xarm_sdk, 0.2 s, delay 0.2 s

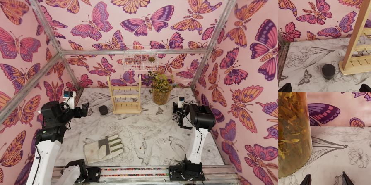R 495 -354 57, 97 6 -23, 6 -100 -1, 41. L 302 312 310, 92 -13 -36, -14 -99 0, 91. Camera -129 -28 851, 69 -1 -72, -1 -100 0
right.set_servo_cartesian([495.4, -353.9, 56.9, -177.6, -76.5, 0.8])
right.set_gripper_position(382)
left.set_servo_cartesian([301.9, 311.9, 310.2, -179.5, -69.0, -8.5])
left.set_gripper_position(845)

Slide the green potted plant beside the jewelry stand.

right.set_servo_cartesian([570.3, -356.9, 59.1, -176.3, -83.2, 5.7])
right.set_gripper_position(372)
left.set_servo_cartesian([301.9, 311.9, 310.2, -179.7, -68.9, -8.3])
left.set_gripper_position(850)
